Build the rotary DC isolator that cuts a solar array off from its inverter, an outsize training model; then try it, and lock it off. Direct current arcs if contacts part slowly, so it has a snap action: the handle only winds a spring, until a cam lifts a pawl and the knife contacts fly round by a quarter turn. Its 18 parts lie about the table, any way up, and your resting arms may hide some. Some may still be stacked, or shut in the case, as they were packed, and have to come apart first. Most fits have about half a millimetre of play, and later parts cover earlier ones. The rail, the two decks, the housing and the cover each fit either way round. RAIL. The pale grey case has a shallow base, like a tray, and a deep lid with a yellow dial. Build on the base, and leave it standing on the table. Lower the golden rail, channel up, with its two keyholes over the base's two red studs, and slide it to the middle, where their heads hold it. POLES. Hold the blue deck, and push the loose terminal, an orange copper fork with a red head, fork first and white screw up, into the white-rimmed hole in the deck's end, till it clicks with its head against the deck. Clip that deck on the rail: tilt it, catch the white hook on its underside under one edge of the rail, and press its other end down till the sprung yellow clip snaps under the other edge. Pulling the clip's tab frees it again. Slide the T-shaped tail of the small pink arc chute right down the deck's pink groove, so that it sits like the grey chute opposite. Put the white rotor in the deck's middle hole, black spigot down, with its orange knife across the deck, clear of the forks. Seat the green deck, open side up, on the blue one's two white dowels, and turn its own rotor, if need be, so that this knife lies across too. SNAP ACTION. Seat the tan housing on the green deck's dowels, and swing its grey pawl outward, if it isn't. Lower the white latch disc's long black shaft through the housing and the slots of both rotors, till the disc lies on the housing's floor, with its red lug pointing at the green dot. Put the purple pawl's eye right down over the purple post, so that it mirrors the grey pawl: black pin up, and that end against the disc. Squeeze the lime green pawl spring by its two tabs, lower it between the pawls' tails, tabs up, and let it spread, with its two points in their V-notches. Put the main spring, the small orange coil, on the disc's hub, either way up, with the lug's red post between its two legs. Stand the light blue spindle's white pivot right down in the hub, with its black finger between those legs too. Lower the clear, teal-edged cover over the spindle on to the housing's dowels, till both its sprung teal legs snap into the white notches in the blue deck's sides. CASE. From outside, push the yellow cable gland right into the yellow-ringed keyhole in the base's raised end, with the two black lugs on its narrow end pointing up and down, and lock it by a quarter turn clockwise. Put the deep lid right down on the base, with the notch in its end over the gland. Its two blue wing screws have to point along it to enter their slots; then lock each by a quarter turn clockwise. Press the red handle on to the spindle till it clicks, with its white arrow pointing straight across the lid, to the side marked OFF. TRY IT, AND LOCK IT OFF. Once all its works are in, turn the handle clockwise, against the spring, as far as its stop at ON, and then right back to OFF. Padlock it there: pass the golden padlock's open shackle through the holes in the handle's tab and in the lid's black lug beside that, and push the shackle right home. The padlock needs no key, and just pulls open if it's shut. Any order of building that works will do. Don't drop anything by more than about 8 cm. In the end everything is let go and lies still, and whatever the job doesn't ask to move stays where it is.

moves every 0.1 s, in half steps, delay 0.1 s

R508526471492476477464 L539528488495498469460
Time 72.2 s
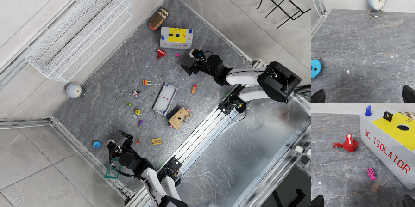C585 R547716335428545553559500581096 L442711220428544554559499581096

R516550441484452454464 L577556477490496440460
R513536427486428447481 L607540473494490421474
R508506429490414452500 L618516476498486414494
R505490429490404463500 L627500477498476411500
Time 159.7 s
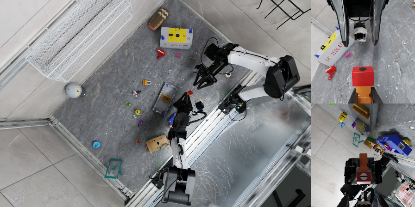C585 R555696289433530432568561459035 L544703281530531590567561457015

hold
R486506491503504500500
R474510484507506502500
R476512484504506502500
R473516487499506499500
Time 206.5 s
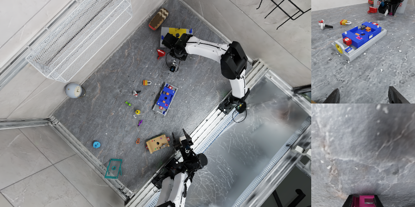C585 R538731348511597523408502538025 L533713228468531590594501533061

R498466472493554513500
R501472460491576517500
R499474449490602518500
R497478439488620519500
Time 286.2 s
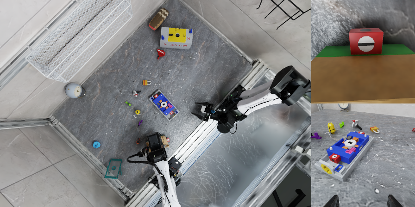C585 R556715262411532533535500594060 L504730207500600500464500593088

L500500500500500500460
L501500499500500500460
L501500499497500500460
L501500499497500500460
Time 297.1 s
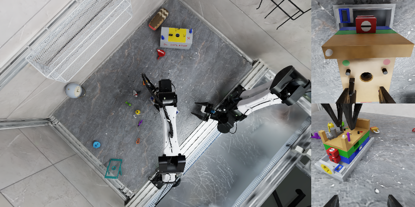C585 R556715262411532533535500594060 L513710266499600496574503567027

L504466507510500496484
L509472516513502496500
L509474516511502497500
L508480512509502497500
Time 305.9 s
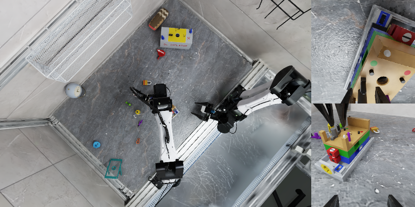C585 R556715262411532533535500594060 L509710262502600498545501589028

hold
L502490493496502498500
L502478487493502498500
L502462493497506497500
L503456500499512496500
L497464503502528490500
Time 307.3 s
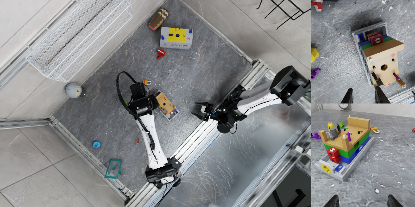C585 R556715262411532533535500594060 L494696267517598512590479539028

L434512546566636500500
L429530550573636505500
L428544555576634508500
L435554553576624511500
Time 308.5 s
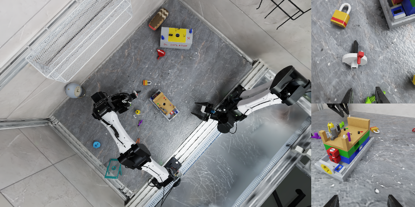C585 R556715262411532533535500594060 L462717276544581538545517412028

L502502520523516498500
L505498517517508495500
L507500513513504493500
L507500513510504493500
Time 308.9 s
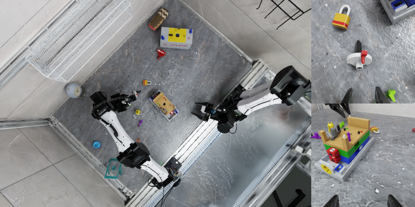C585 R556715262411532533535500594060 L461718278544580541537525410028

L507502510509502492500
L507502507506502492500
L506504506504500493500
L503506503
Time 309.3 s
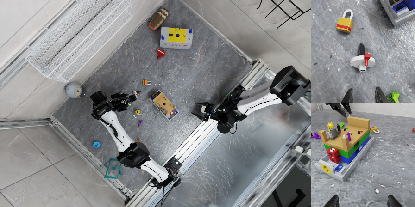C585 R556715262411532533535500594060 L461717279547577543536528411028

L501504501
L501504499
L500504497
L502506496
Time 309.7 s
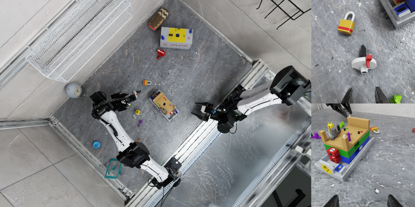C585 R556715262411532533535500594060 L461717279548576544537528411028

L502504496
L502504496
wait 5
L503506509500502503500
L508514514501502504500
L508514514
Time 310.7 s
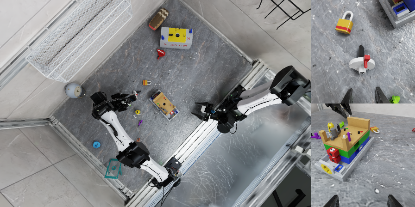C585 R556715262411532533535500594060 L462718279548576544537528411028

L508520514
L509520516
L511522517
L512520513
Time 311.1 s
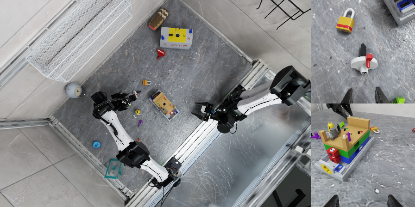C585 R556715262411532533535500594060 L461720280547576545536530412028

L514522512499502501500
L512522510
L514522512
L514520512
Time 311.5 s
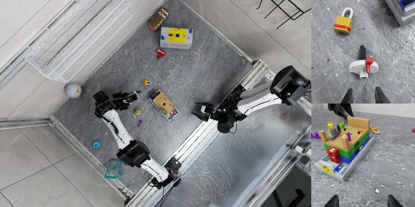C585 R556715262411532533535500594060 L463722281547576545536530412028

L512516510
L510512507
L507508507
L506506506
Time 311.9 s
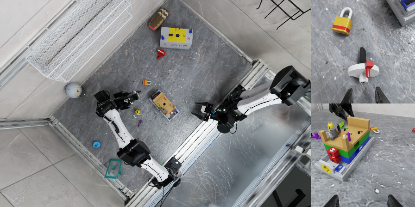C585 R556715262411532533535500594060 L463724282547576545535530412028

L507506504
L507506504
L507506504
L503506503
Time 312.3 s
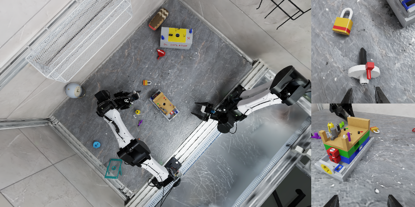C585 R556715262411532533535500594060 L464724282547576545536530411028

L500504500
L497502500
L494500500
L496498498
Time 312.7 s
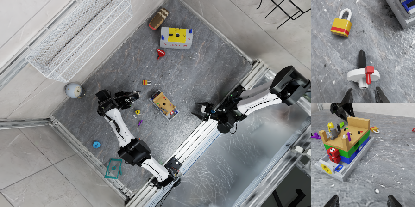C585 R556715262411532533535500594060 L465725282548576544535529411028

L497498500
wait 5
L500500503
L501502504
L503504506
L504506507
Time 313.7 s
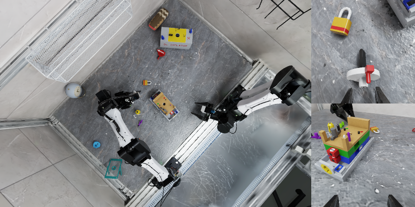C585 R556715262411532533535500594060 L464725282547577544535529411028

L507510507
L510512507
L513514507
L514516506
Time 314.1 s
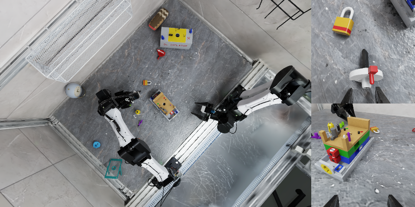C585 R556715262411532533535500594060 L464725284546576545535530412028

L513516502
L510516499
L509514497
L507514496
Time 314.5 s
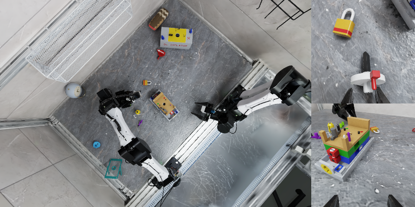C585 R556715262411532533535500594060 L465725284546576545535531412028

L507514496
L506510497
L504506502
L503502500
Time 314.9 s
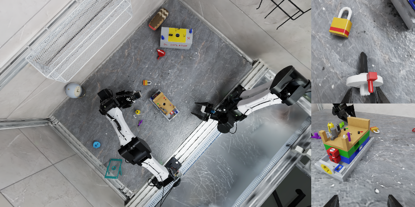C585 R556715262411532533535500594060 L466727284547577544535529411028

hold
hold
hold
L500498500500500500492
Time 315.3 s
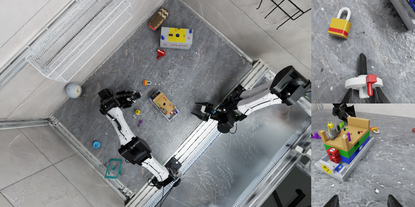C585 R556715262411532533535500594060 L466727284547577544535529411028

L500498500500500500492
L500498500500500500485
L500498500500500500487
L500498500500500500490
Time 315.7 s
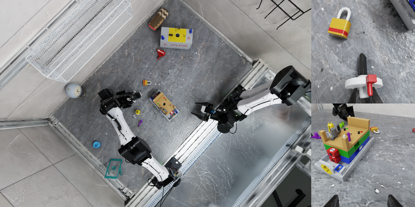C585 R556715262411532533535500594060 L466727284547577544535529411013

L500498500500500500492
L500498500500500500495
L500498500500500500495
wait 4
L501476499
L502454496497500497490
L503420497501496499490
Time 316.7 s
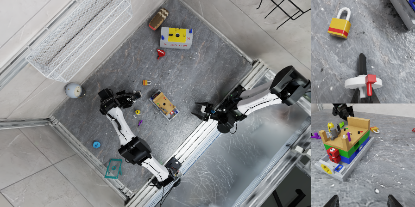C585 R556715262411532533535500594060 L466727284547577543535528411011

L501392499506494503490
L506374497510492505490
L504346499514490509490
L507340502513482505490
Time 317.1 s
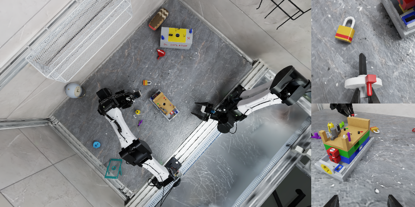C585 R556715262411532533535500594060 L467719283547577544538527412011

L510350502507474499490
L518374496493460487490
L527394494481446474490
L539408488467428460490
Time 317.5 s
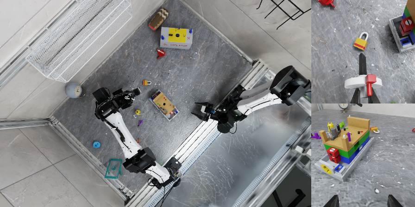C585 R556715262411532533535500594060 L468702283543576549550525417011

L547412486458412449490
L554426482449400441490
L559442478442394433490
L559460475438388432490
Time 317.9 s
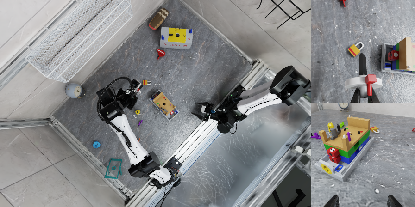C585 R556715262411532533535500594060 L476693282542577548581492442011

L556470475434386433490
L554470476434384436490
L553466480434382439490
L554466479434380442490
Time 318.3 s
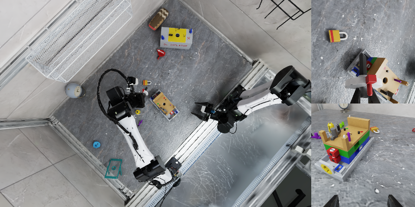C585 R556715262411532533535500594060 L486693278544580542588452501011

L553466477435380443490
L553468477435378446490
L552470479435378449490
L550470480435376452490
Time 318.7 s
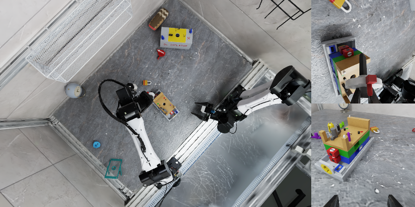C585 R556715262411532533535500594060 L496692275544582536553444563011

L553472480435376454490
L550476480437380457490
L549476482440384460490
L541482486449396466490
